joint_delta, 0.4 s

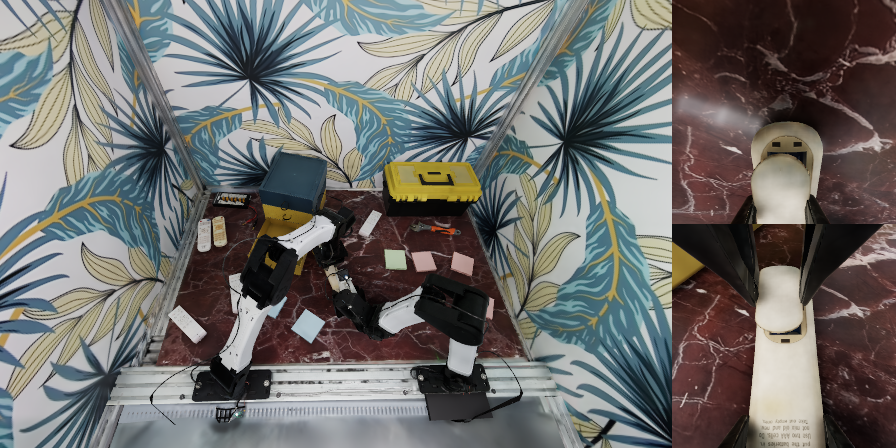R joints 61 109 37 29 32 25, 269 0 14, 76 28 -59, 36 -93 2, 44. L joints -37 130 106 -66 2 -58, 347 35 44, -4 -4 -100, 36 -93 2, 28. Camera -113 76 901, 60 -6 -80, -3 -100 5

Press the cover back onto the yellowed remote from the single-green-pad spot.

R500500500500500500456 L500498504502502498494
